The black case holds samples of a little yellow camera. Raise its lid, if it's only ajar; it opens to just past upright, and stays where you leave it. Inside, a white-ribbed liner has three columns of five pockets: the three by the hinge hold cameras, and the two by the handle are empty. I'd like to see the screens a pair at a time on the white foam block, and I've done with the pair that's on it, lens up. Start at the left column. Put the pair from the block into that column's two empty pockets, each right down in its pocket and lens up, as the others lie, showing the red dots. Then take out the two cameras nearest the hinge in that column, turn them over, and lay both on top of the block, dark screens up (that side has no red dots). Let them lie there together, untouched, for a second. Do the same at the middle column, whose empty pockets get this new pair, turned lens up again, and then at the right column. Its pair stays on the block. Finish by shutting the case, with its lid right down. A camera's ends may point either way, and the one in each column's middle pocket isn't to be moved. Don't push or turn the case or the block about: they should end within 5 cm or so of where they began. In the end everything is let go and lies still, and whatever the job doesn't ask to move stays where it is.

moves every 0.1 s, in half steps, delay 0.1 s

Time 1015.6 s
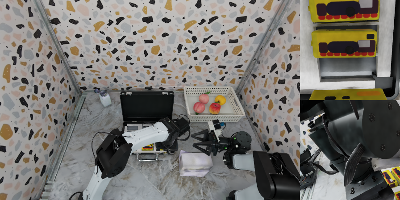C547 R550666346401500511511535593059 L522702354498598520600502500060

L501536536504500493490
L502540520499502497490
L507530504
L509522496
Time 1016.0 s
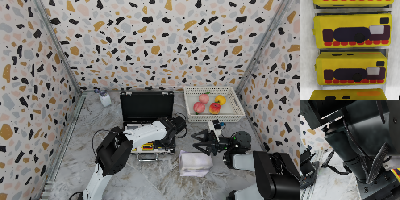C547 R550666346401500511511536593059 L521706359499598521600501501060

L509514494498502499490
L507510493
L507510493
L507506493
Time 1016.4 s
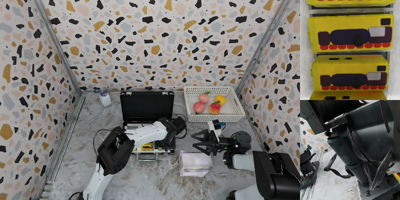C547 R550666346401500511511536593059 L521707359499598521600501500060

L507506493
L507506493
L506506494
L503506495
L502506497
L502504497
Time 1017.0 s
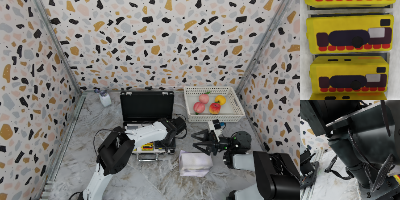C547 R550666346401500511511535593059 L521708359499598521600501500060

L501506498
L499508497497500501490
L499512497
L498514496498500503490
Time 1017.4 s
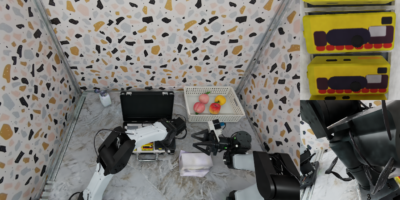C547 R550666346401500511511535593059 L521709359499598520600501500060

L498514496
L497516498497500505490
L497516498
L497516498
L497516498
L497516498
L497516498
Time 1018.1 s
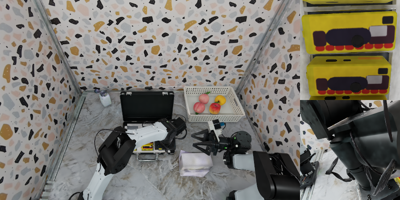C547 R550666346401500511511535593059 L521709359499598520600501500060

L497516498
L497516498
L497516498
L498488499499500502490
L502460501500502500490
L508464498503502495490
L517470499508502491490
L514484497507502493490
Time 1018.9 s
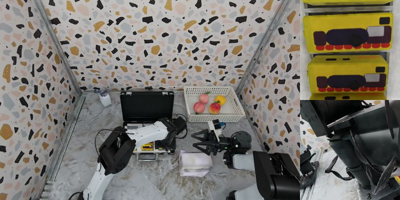C547 R550666346401500511511535593059 L521708359498598519600502500060

L509492496503500495490
L506486502
L503488502502498497490
L503488502
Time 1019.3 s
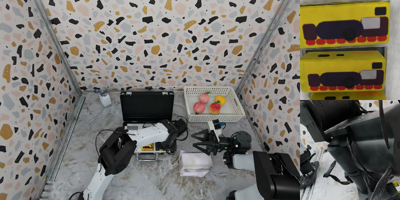C547 R550666346401500511511535593059 L522710358499598520600502499060

L502488501
L501488503
L501488503
L502490501
L502490501
L502490501
L501490503
L502492501
L502492501
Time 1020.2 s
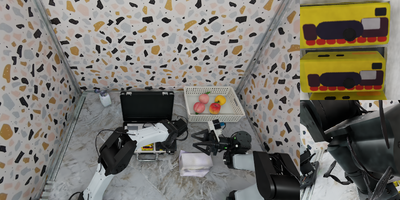C547 R550666346401500511511535593059 L522710358499598520600501500060

L502496501
L500498500500500500490
L498504499
L498508499499500502490
L498510499
L498512499498500503490
L497512498
L497512498
L497512498
L497512498
L497512498
L497512498
L498510499
L498508499
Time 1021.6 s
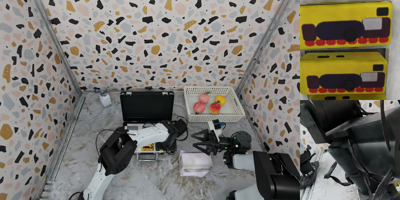C547 R550666346401500511511535593059 L522710358498598520600502500060

L500504500
L500504500
L499504502
L501504503
L501504503
hold
L498504499
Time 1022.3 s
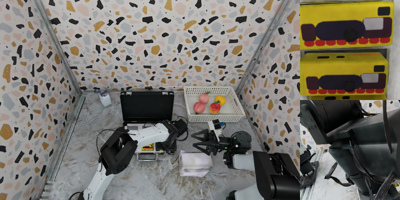C547 R550666346401500511511535593059 L522711358498598519600502500060

L498504499
L498504499
L498504499
hold
L498504499
hold
L498504499
L498504499
L498504499499502502514
L498504499499500502514
L500504500500500500511
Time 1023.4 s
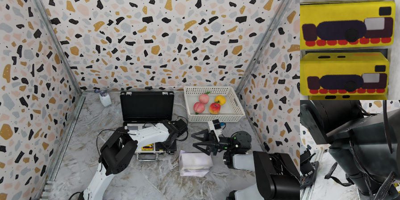C547 R550666346401500511511535593059 L521710358497598519600504500066

L509506501
L509506501
L509506501
L508488498
L509470496
L508434505510502495510
L508398517521502492510
L507398542545500493506
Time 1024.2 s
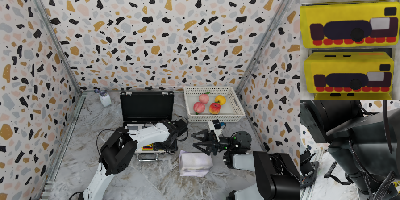C547 R550666346401500511511535593059 L521710358495598520600505500078

L501402565565500491500
L499418580575500491500
L503432589576498489500
L512448593564500489500
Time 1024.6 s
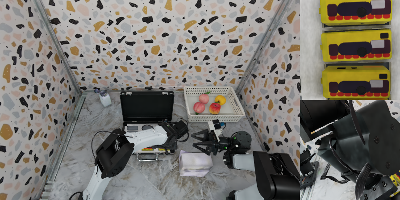C547 R550666346401500511511535593059 L519706363493591540600507500081

L516456591552500488500
L518454576539500487500
L513466562528500489500
L504474543519500493500
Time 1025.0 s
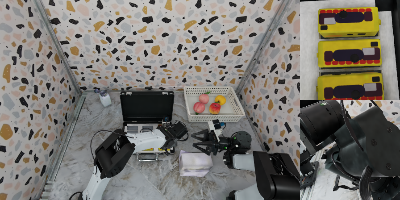C547 R550666346401500511511535593059 L522706373497581559600503500081

L501476529512500496500
L502472520509500496500
L503468518509500496500
L501468517509500496500
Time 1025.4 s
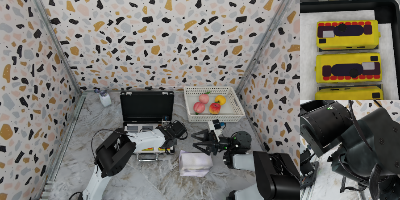C547 R550666346401500511511535593059 L521707375497580560600504500081

L501466517509500496500
L502468515509498496500
L502470511508498495500
L505472508506500494500
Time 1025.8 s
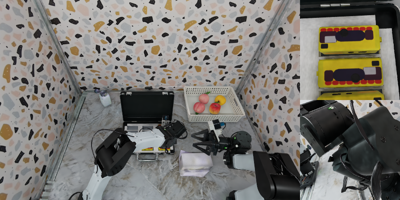C547 R550666346401500511511535593059 L521707376496579561600504500081

L506474506504500493500
L504476505503500495500
L505478503
L504484500
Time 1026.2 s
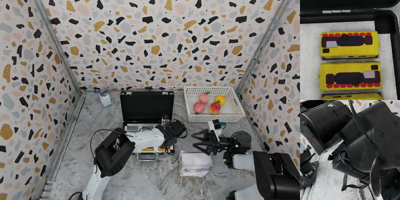C547 R550666346401500511511535593059 L521705377497578562600503501081

L503494499
hold
L499504497
L498504496
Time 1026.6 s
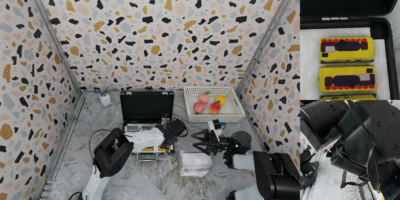C547 R550666346401500511511535593059 L522703377498577563600502501081

L499504497
L499504497
L499504497
hold
hold
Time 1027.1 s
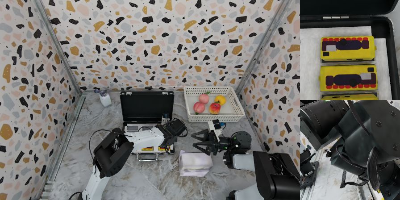C547 R550666346401500511511535593059 L522703377498578563600502501081

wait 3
L501510513
L501516529
L502528542
L502546546
L503560533
L504562519495504504500
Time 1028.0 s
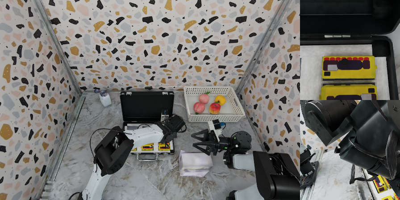C547 R550666346401500511511535593059 L521703383498577564600501502081

L507550511
L507538511
L505534510
L503534507
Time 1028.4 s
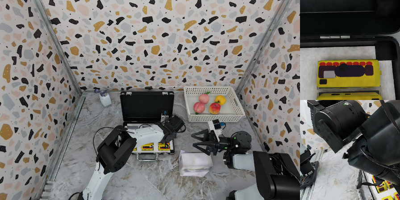C547 R550666346401500511511535593059 L521706384498577564600501501081

L502536504
L502536504
L502536504
L501532503
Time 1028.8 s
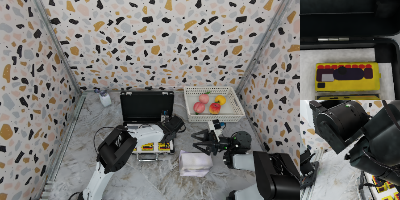C547 R550666346401500511511535593059 L522708385499577564600501501081

L502516501
hold
L500502500500500500466
L500502500500500500466
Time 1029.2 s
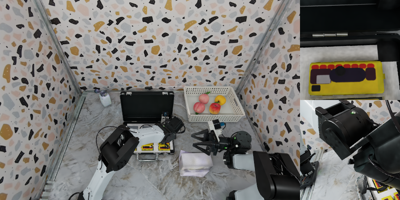C547 R550666346401500511511535593059 L522710385498578563600502500074

L498502499500500500481
L497502498499500502488
L498502499500500500489
L498502499500500500489
hold
L498502499
L498486499
L498470499
L498452499
L498432499
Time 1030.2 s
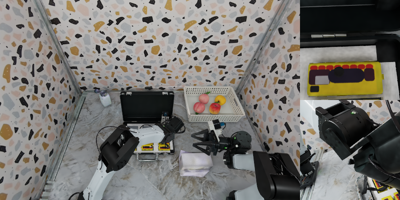C547 R550666346401500511511535593059 L522710385498578563600502500060

L499400471500498496490
L500372443502498489490
L499362416497494463490
L497366404493490436490
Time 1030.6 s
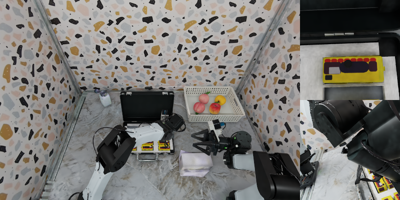C547 R550666346401500511511535593059 L521702382498579561600502501060

R491502499 L489396405486488418490
R482502495 L495418421482486408490
R465504495 L503428440482486401490
R451506495499498502500 L512426448483486397490
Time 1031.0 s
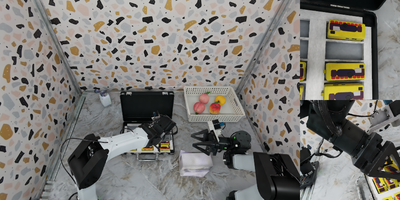C547 R549666346401500511510534593059 L517689367521580556595470507060

R441514496 L518416450483486392490
R438518501494502501500 L522406450484488391490
R441518503494504498500 L523400453486488392490
R445520505494506498500 L522400455488490393490
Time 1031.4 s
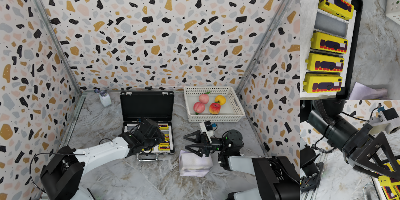C547 R540665343400499506505533594059 L514685358550570551572434521060

R452516508494506498500 L521402459489490398490
R456512510498506499500 L519402462492492405490
R463510514498506499500 L517404470494494416490
R467510515498506499500 L513406475496494424490
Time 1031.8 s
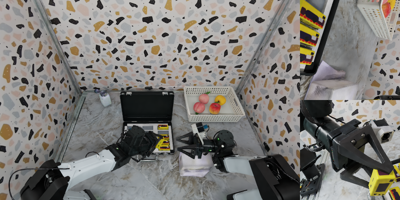C547 R532667342400500505505534594059 L514679351570550551538414533060

R474508514498506499500 L512412481500496436490
R480508513 L508420484501498446490
R485508512 L509430489504500460490
R491508511 L508438491505500470490
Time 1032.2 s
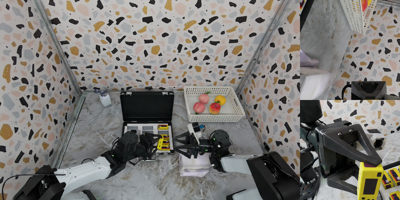C547 R529667343400500507506535594059 L514674349578535552516409538060

R493508507 L506446494508502477490
R494508506 L504454493507502481490
R494508506 L505458492507504485490
R494506506 L504460493509502486490
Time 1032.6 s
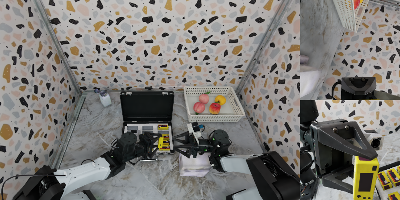C547 R528667343400500508507535594059 L515672349580530552510408538060

R495506504 L504464493507502488490
R498504503 L503476495505502492490
L502492497
hold
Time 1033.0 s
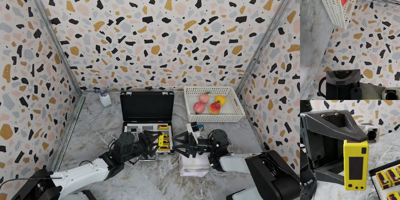C547 R528668344400500508508535593059 L515667349581523553504406535060

L502504497
L501504498
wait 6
R481492504
R462486511502500504500
R445484515
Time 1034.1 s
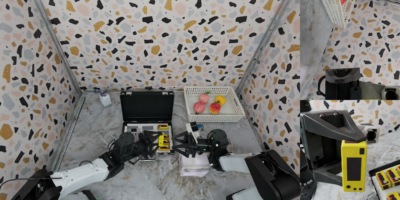C547 R526667344400500507507535594059 L515667348582523553504406535060

R443486519501506503500
R456488517501508503500
R469492516501508503500
R481502514497508501500
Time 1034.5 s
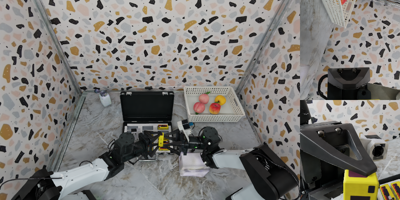C547 R517665345400498506505533594059 L515667348582523553504406535060

R486502510497506501500
R491498506
R494498506
R498500503
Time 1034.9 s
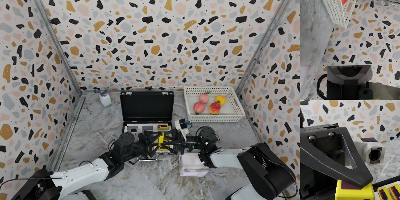C547 R515665346400499508507533594059 L515667348582524553504406535060

hold
R499498502
hold
R497498501498500499460
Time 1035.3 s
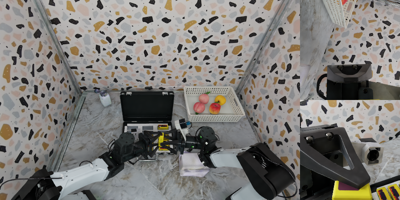C547 R515665347400499509508533594059 L515667348582524553504406535060

R497498501500500500460
R499500502500500500474
R499498497500498500490
R499498497500498500491
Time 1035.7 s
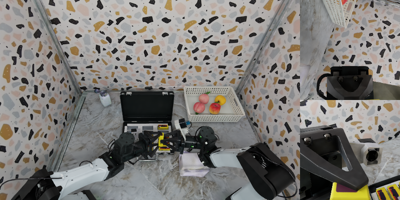C547 R515665347400499510509534594025 L515667348582524553504406535060

R499500497500498500491
R498500499
R499500497
R500498500 L500500500500500500536
R500498500 L500500500500500500536
L500500500500500500524
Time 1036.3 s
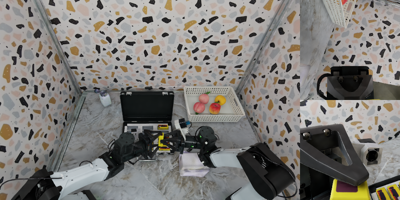C547 R515665347400499509508534594024 L515667348582524553504406535082

hold
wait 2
R518504497497502498490 L484498495
R537506497496504495490 L469496490
R559514493484514480490 L455504493504502517500
